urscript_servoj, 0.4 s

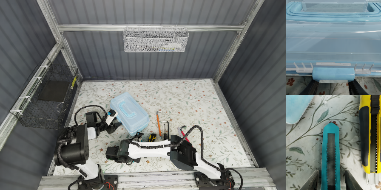R joints 79 138 113 -71 25 103, 151 111 15, 38 -19 -90, -40 -92 2, 40. L joints 9 94 29 18 52 39, 336 225 54, 53 -71 -45, -80 -60 1, 46. Camera -120 84 879, 63 -3 -77, -4 -100 1
servoj([1.3719, 2.4167, 1.9705, -1.2351, 0.4392, 1.8044]) # right
rq_move(143) # right
servoj([0.1586, 1.6377, 0.5116, 0.3171, 0.9110, 0.6867]) # left
rq_move(124) # left

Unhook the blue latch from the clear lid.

servoj([1.3733, 2.3785, 2.0433, -1.3266, 0.4282, 1.8065]) # right
rq_move(130) # right
rq_move(154) # left
